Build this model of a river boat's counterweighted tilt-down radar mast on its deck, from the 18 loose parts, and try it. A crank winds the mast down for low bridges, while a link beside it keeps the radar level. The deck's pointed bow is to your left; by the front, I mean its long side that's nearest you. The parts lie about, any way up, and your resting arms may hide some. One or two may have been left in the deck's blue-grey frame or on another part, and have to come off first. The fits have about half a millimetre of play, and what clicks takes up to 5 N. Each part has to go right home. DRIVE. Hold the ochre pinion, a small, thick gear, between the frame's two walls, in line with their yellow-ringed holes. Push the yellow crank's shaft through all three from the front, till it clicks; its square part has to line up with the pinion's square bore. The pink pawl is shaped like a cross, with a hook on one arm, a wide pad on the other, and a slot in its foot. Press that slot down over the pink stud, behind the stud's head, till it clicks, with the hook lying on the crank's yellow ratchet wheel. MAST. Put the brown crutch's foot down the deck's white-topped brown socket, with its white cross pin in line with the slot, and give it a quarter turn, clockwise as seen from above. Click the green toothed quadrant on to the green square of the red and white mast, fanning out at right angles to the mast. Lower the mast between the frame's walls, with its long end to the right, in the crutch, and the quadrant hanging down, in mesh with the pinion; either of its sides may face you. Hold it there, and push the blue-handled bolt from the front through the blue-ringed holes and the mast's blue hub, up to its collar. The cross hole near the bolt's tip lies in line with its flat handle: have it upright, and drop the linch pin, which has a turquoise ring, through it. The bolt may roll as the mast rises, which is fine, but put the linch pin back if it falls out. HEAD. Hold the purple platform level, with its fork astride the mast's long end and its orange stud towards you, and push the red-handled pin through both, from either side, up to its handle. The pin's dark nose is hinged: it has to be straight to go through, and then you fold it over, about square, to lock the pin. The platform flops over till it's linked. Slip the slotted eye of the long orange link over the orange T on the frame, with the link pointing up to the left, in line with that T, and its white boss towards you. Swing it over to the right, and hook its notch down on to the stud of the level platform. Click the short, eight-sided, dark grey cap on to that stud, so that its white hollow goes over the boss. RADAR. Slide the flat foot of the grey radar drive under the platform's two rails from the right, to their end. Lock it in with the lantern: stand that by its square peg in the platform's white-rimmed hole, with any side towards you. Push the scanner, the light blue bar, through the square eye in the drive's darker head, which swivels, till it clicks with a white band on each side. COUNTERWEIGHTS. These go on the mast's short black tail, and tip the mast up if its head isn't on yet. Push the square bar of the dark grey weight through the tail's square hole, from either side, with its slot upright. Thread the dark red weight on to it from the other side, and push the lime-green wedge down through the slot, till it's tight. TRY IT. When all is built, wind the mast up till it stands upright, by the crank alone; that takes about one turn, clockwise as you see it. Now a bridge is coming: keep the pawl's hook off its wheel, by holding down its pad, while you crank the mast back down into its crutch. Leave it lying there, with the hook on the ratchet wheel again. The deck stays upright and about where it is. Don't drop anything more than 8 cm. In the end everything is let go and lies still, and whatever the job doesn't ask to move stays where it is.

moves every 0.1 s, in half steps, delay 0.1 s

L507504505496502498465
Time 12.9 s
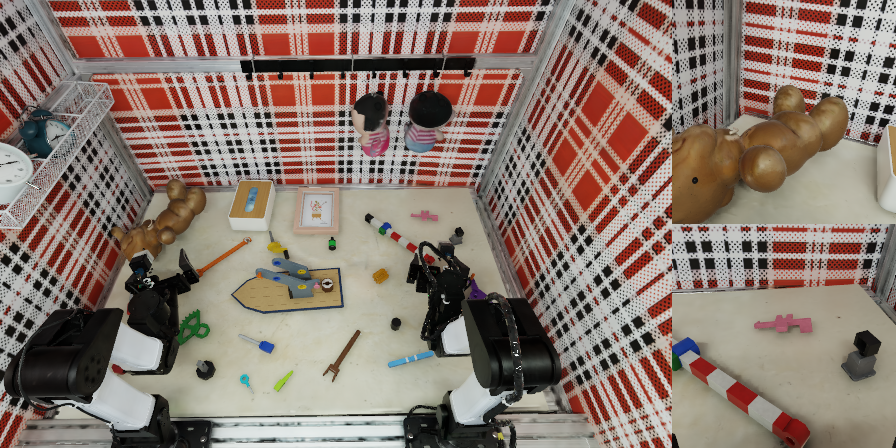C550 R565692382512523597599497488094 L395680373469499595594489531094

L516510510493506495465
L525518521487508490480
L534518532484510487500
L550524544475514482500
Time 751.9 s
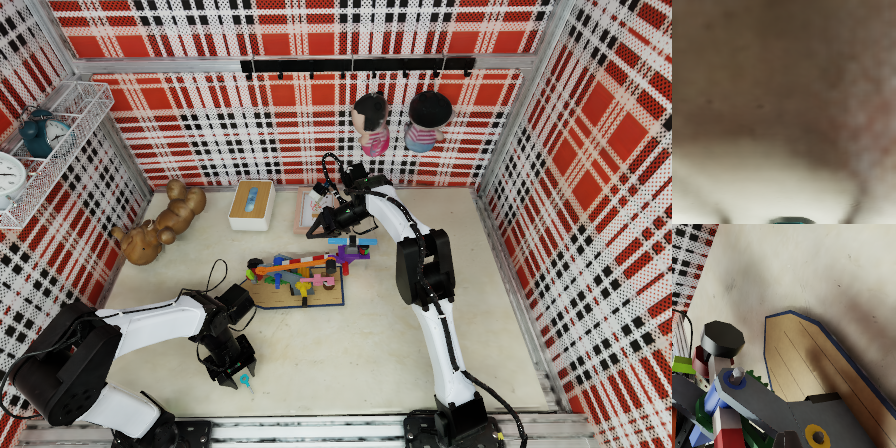C550 R481687393417553485540577550000 L448719312522593472580499560038

L500500500500500500462
L500502500500500500483
L498502501501500502482
L498502501501500502482
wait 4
L498494501
L500486500
L500476500
L500468500
L500460500
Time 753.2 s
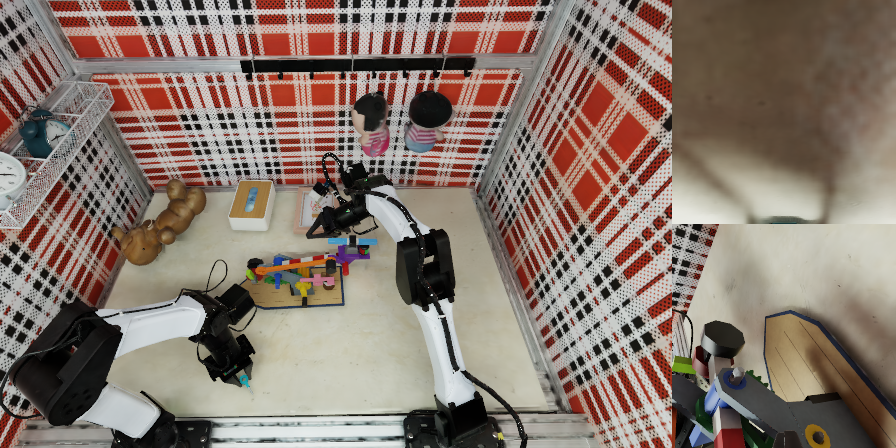C550 R481687393417553485540577550000 L448719311522593471580500561019

L501454502
L500454503
L498454501
L501454502502502493490
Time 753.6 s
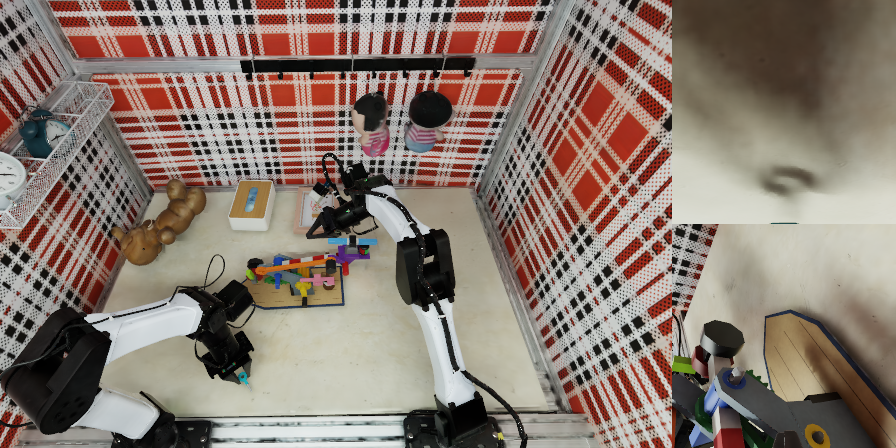C550 R481687393417553485540577550000 L448715312522593472580499561019

L503454503503504487490
L505454503506508482490
L509452508506510476490
L513450510510514474490
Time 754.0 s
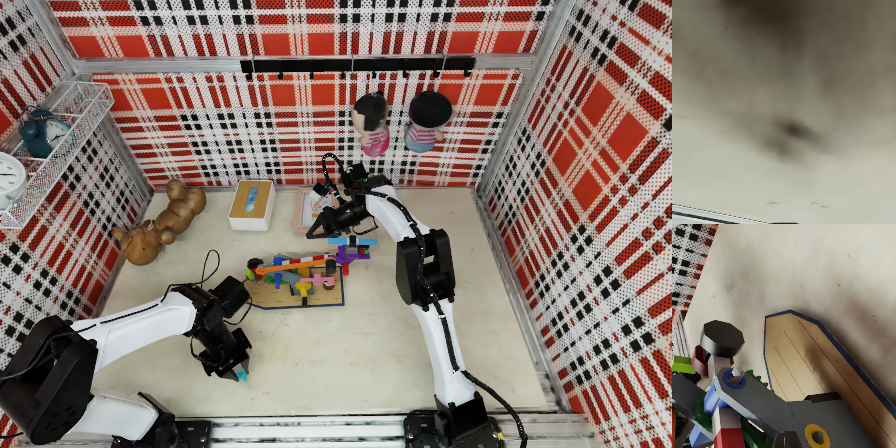C550 R481687393417553485540577550000 L448711312526593474580494559019

L517450512513516471490
L519448513514518470490
L519448513516518469490
L518446516516518469490
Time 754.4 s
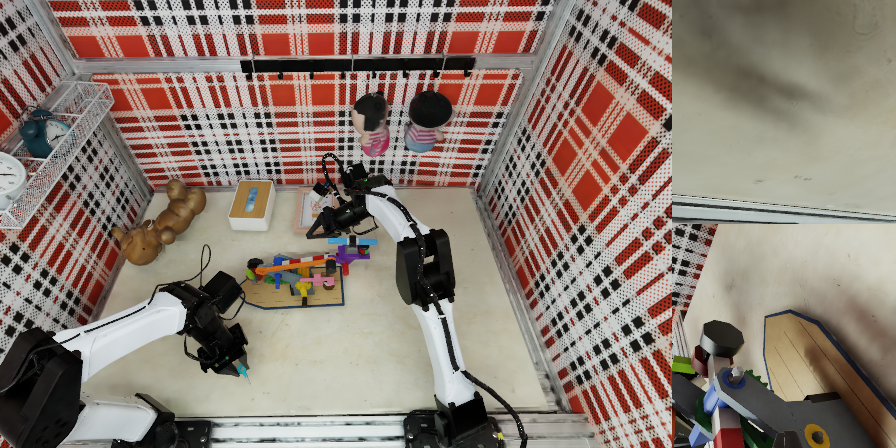C550 R481687393417554485540577550000 L449707314533591477582484555019

L518446516518518469490
L520444517518520469490
L520444517521520469490
L518442519521520469490
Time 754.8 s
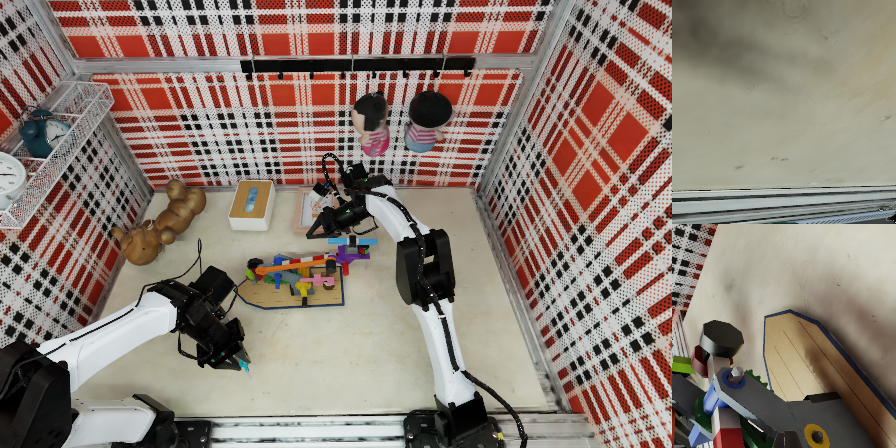C550 R481687393417554485540577550000 L451702316542589481583471547019

L517442517524520470490
L517440517524520470490
L517440517527522470490
L518440519527522470490
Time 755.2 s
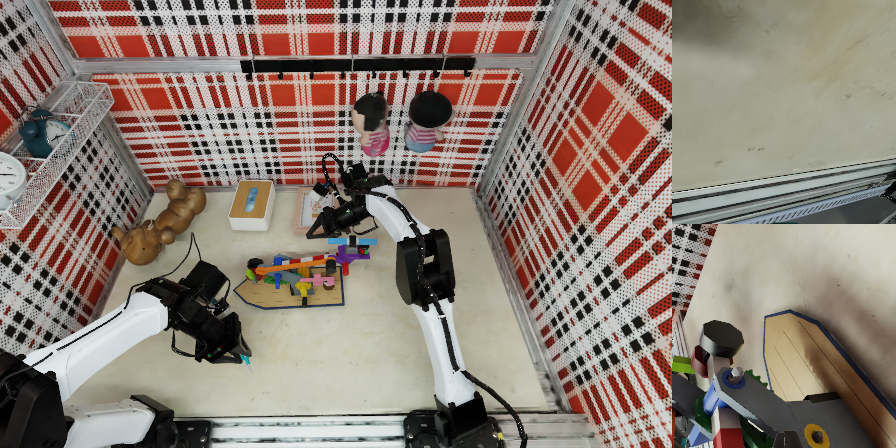C550 R481687393417554485540577550000 L452697318551585485582457537019

L517440520527522470490
L517440520528522471490
L517438520531522472490
L515436518533522470490
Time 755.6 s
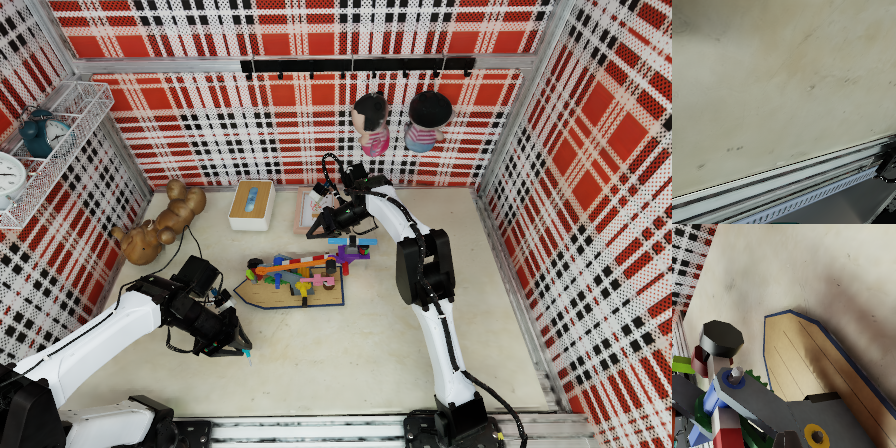C550 R481687393417554485540577550000 L453692320558581489580446525019

L515436518534520472490
L514436520534520472490
L515434521535522473490
L514434523535522473490
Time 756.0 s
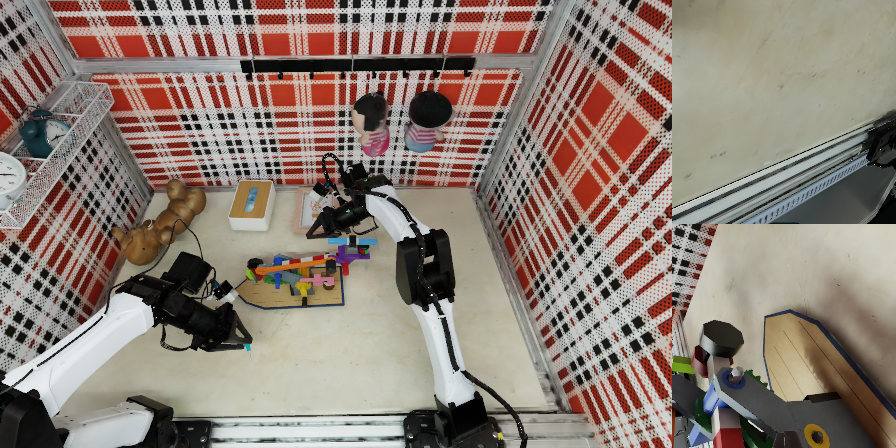C550 R481687393417554485540577550000 L454688322563577493577438515019

L514434523538522474490
L514434520538522474490
L514432520539522475490
L514430523541522474490
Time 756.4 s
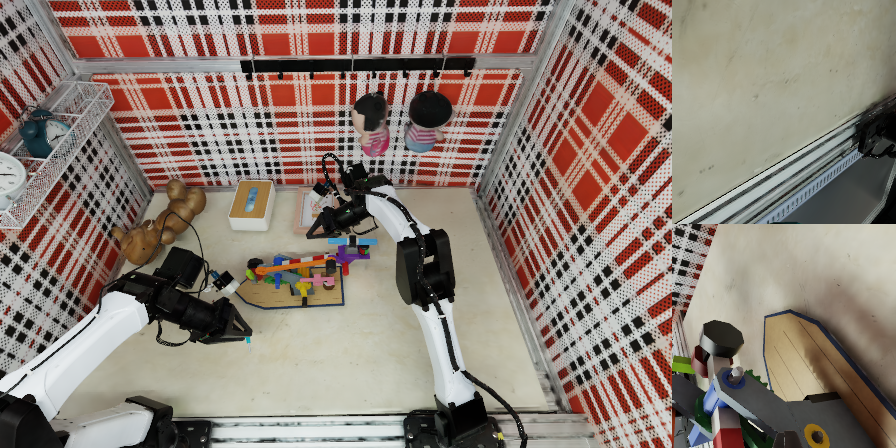C550 R481687393417554485540577550000 L454683325569572497572431499019

L512430521542522475490
L511432522542522475490
L512430521543522477490
L511430522543522477490
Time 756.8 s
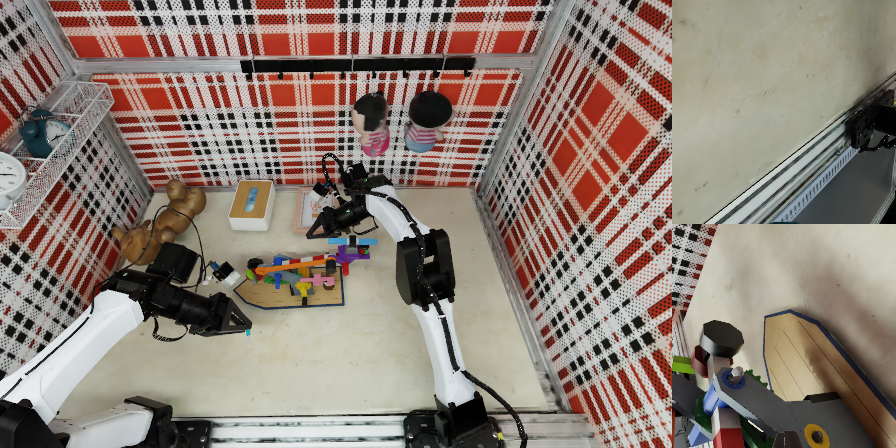C550 R481687393417554485540577550000 L455678327574568501567427485019

L511430522543522477490
L510430525546522477490
L510430525546522477490
L510432528547522479490
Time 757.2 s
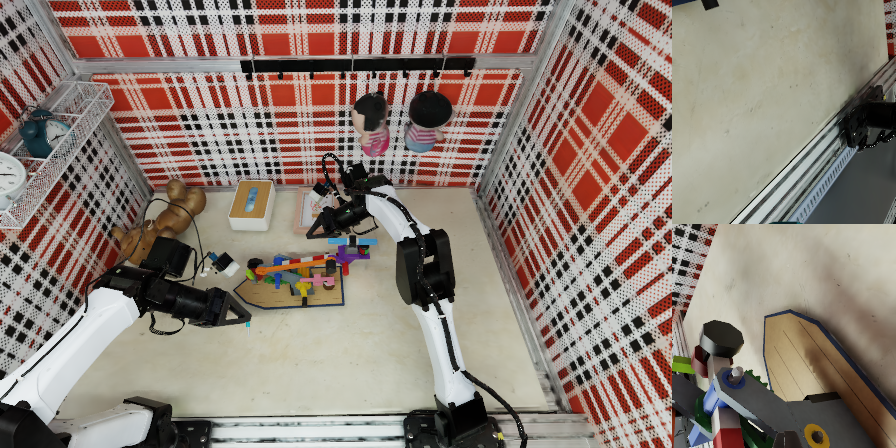C550 R481687393417554485540577550000 L455674329577564503562427471019

L509432529549522480490
L510432531549522480490
L510434534549522480490
L510436534549522480490
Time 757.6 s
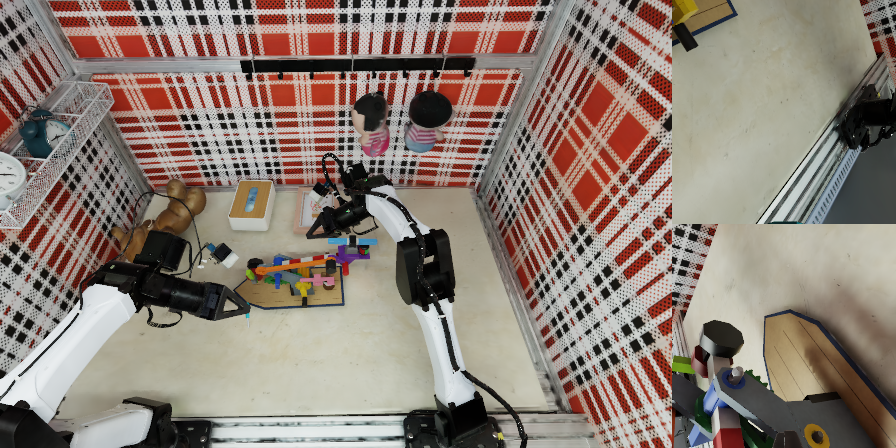C550 R481687393417554485540577550000 L455669332581559506555429456019

L510436534550522482490
L508436535548522483490
L509436536548522483490
L508438538548520483490
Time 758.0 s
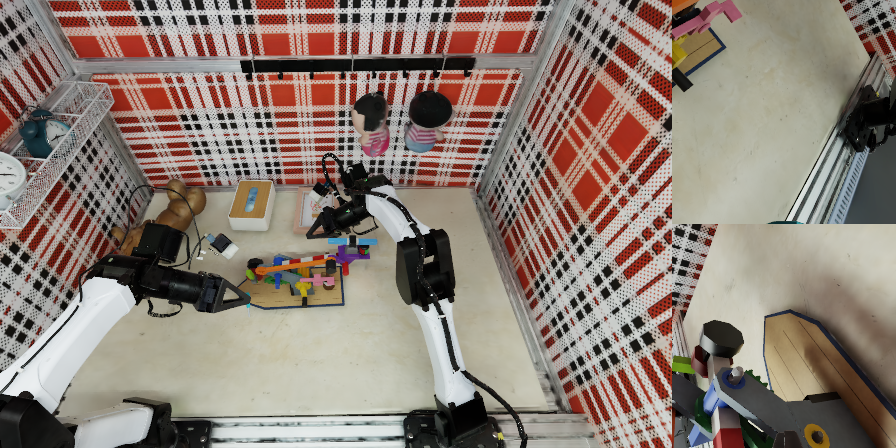C550 R481687393417554485540577550000 L456665337584554508548436440019

L508442538548520483490
L508442538550520485490
L508442540550520485490
L508444540548520486490
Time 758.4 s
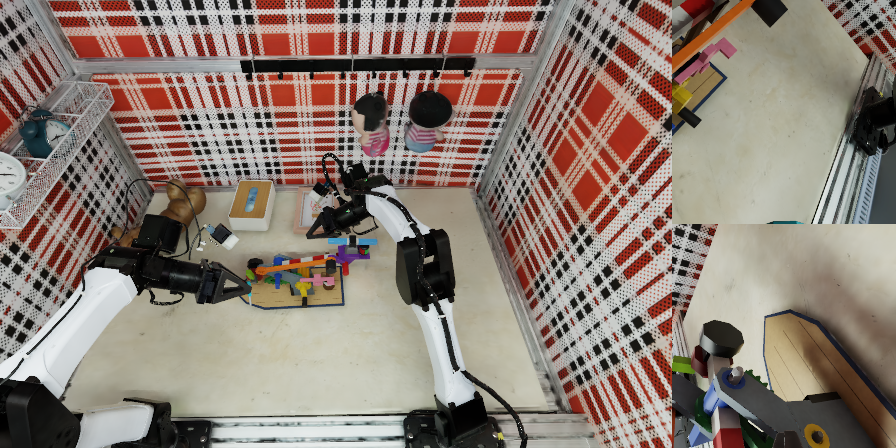C550 R481687393417554485540577550000 L456663341585551510542443430019

L508446540548520486490
L508450540547520487490
L506452539544520487490
L506454542544518487490
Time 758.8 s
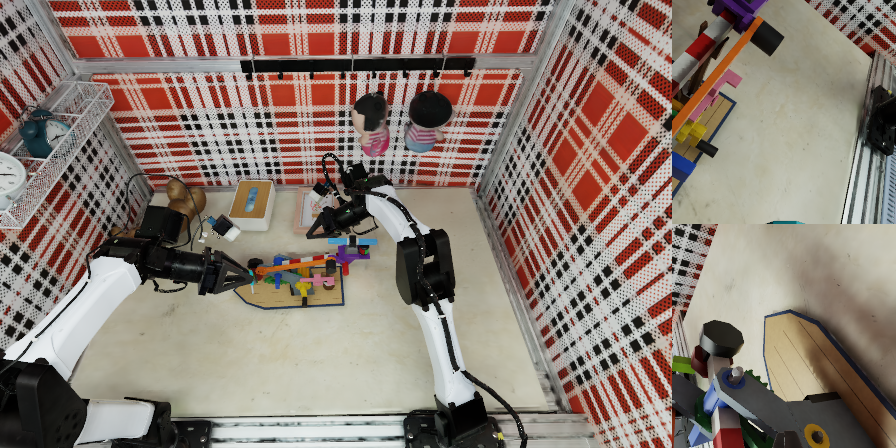C550 R481687393417554485540577550000 L457661346587548510536452420019

L506456542544518487490
L508458540542516488490
L508458540542516488490
L508458540539516488490
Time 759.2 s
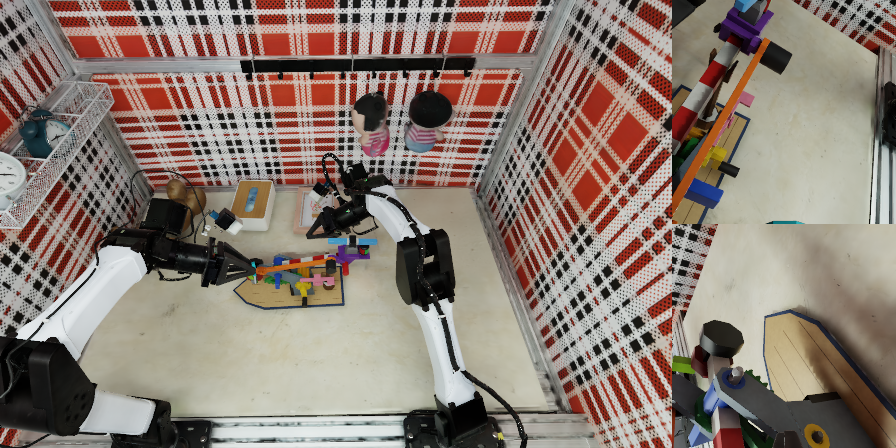C550 R481687393417554485540577550000 L458661352588546510530461413019

L506460542539516488490
L506464542538516489490
L506466539537516488490
L508468538535516489490
